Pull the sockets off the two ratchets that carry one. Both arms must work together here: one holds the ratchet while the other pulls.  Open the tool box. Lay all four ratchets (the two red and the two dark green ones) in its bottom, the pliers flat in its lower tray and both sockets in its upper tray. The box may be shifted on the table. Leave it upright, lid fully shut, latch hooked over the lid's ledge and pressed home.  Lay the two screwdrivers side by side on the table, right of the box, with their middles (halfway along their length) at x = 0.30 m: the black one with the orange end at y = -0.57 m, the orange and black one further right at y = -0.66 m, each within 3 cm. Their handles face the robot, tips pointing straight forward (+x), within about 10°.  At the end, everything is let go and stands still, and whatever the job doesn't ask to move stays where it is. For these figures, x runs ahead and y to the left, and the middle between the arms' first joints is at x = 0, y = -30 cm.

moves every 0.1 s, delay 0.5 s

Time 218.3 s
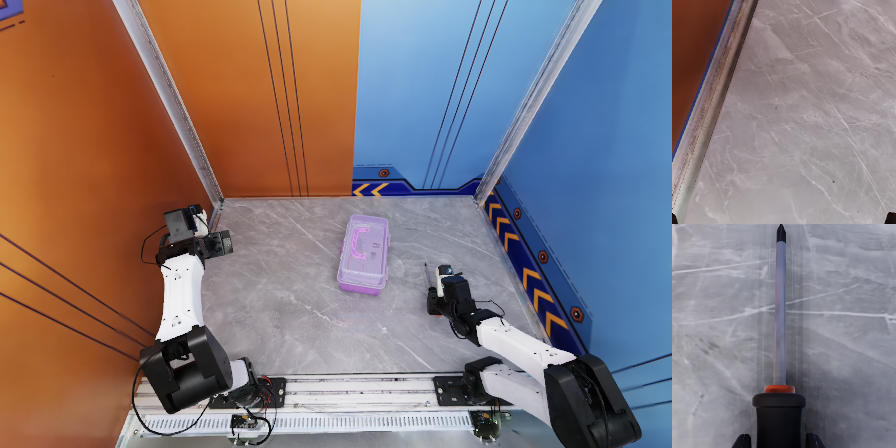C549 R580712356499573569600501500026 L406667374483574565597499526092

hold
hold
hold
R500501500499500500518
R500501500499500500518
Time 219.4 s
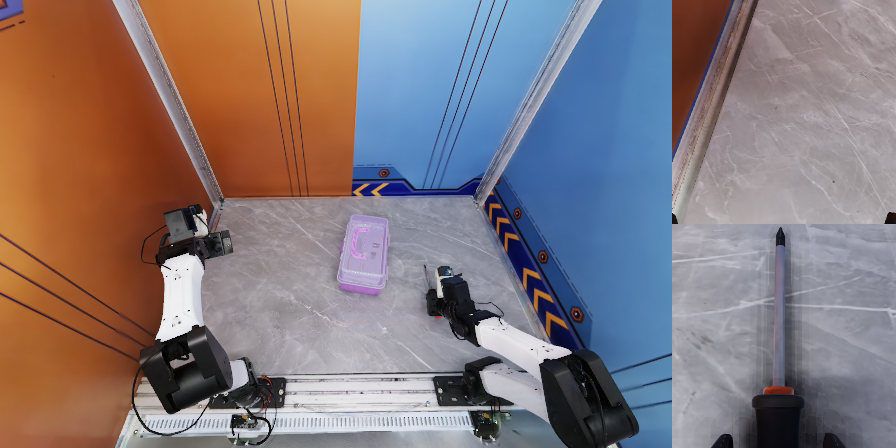C549 R581714356499573568600500501042 L406667374483574565597499526092

R501469498498500500500
R501464501497500501500
R505464498489500500500
R508466494481500499500
R511458492473499499500
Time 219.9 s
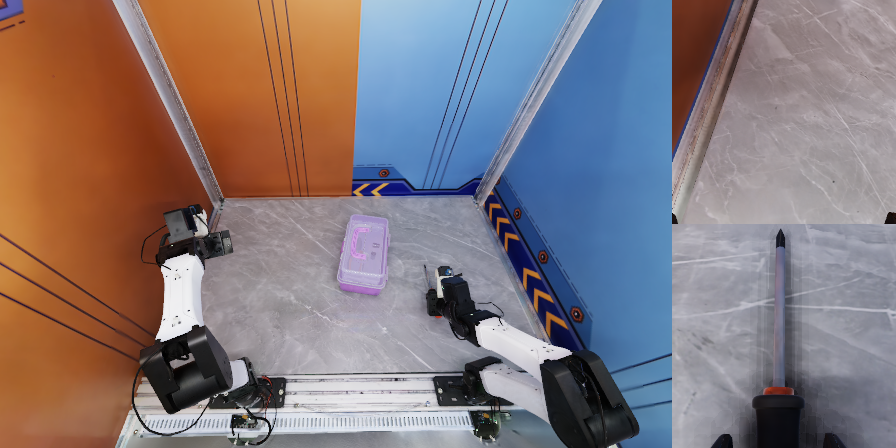C549 R581712355499573568600500501042 L406667374483574565597499526092

R512454489466498499500
R513456483463497499500
R512459476461496499500
R510469469463496499500
R508474467465497499500
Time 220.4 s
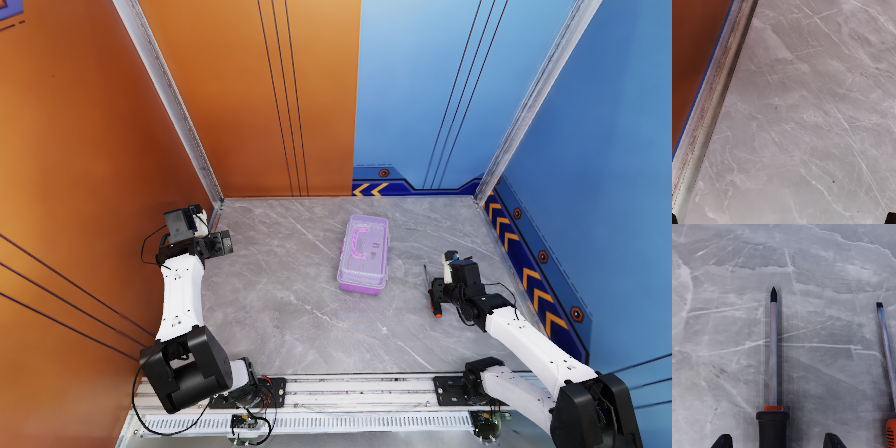C549 R583694360499578563600502499042 L406667374483574565597499526092

R506481466470497500500
R504484469475498500500
R503489472480498500500
R501492475484499500500
R501496479488499501500
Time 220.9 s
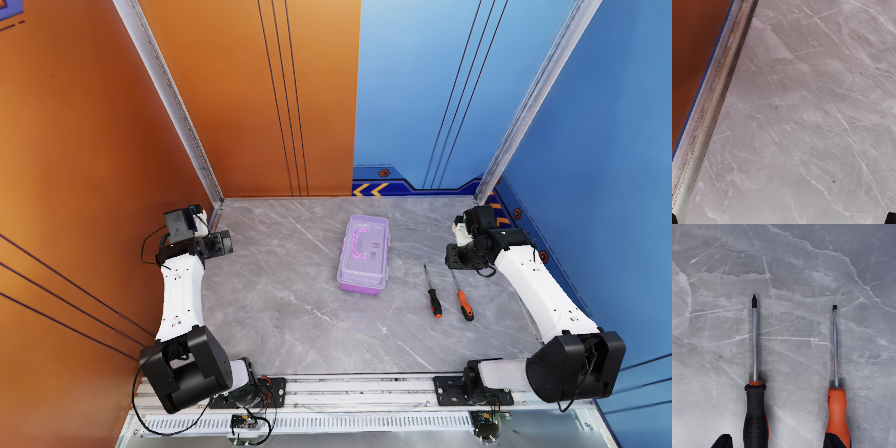C549 R588673364501594535600499499042 L406667374483574565597499526092

R500498482491499501500
R500499485493499501500
R499499487494499500500
R499498489495500500500
R499498489495500500500
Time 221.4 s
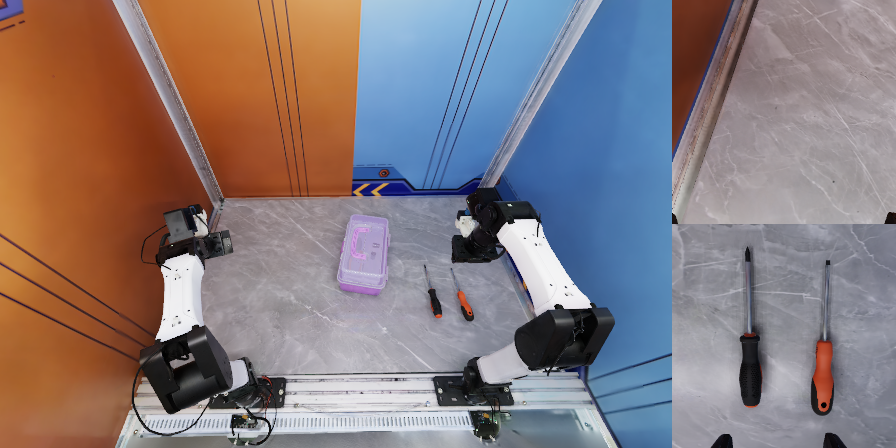C549 R590668360501598518600499501042 L406667374483574565597499526092

R499499491496500500500
R499500494497500500500
R499500496
hold
hold
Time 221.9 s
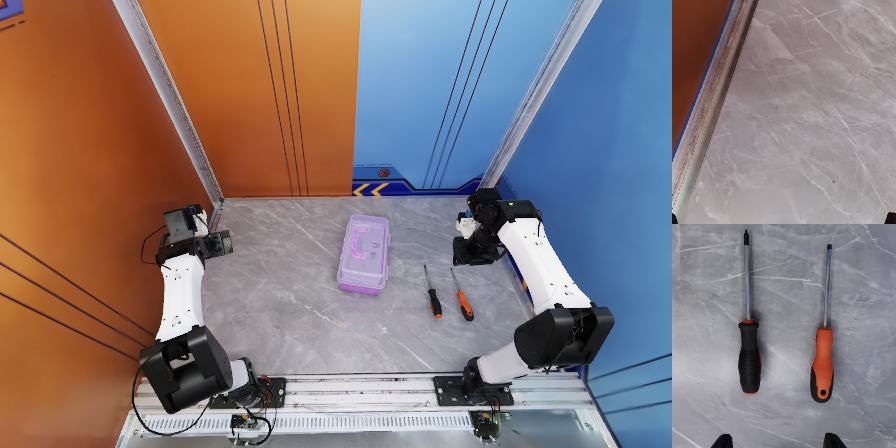C549 R590668358501599514600499501042 L406667374483574565597499526092

hold
hold
hold
hold
hold
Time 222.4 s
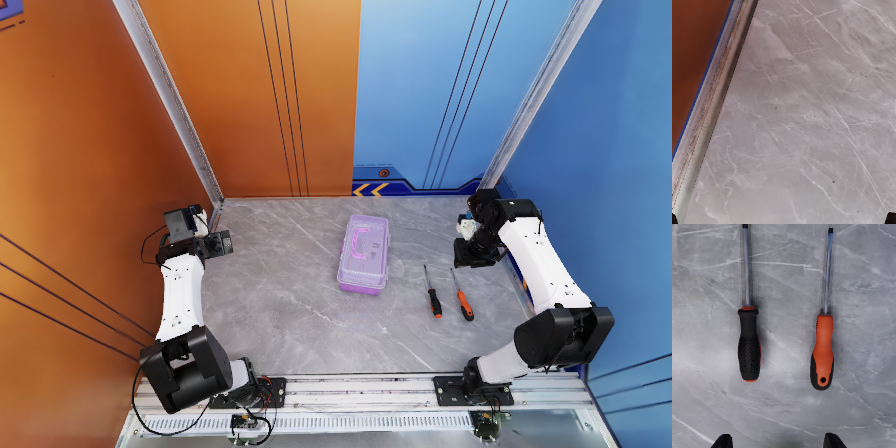C549 R590668356501599511600499501042 L406667374483574565597499526092

hold
hold
hold
hold
hold
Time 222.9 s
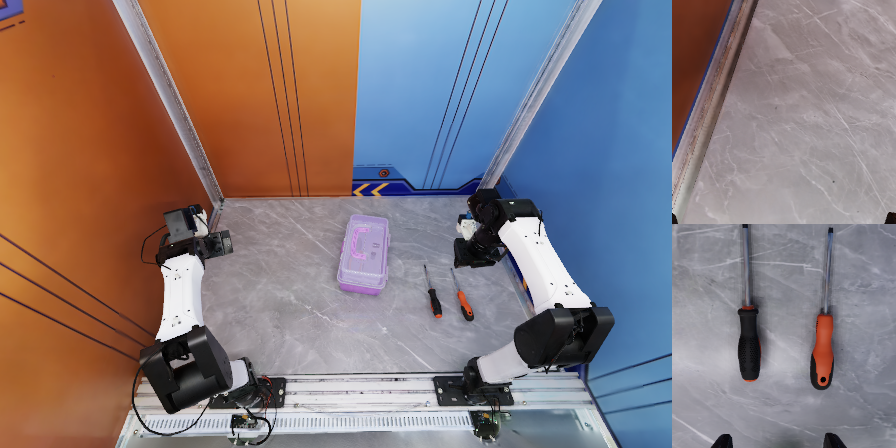C549 R590668356501599511600499501042 L406667374483574565597499526092

hold
hold
hold
hold
hold
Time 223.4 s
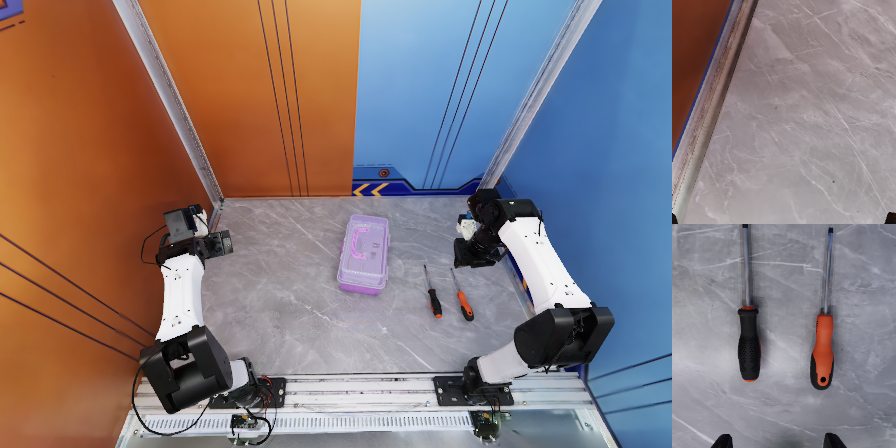C549 R590668356501599511600499501042 L406667374484574565597499526092

done
